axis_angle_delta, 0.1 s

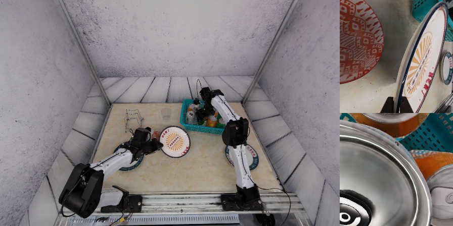R 496 -173 106, 14 8 -99, 52 -85 0, 66. L 283 112 110, 43 -62 -65, -1 -72 69, 6. Camera -139 55 875, 67 0 -75, -1 -100 -1

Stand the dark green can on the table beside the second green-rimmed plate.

right position: -0.4 -0.2 3.2; rotation: 0.48 -0.87 0.00 2.5; gripper: 5.3
left position: -0.8 -1.8 0.4; rotation: -0.65 -0.02 0.76 8.3; gripper: 0.0
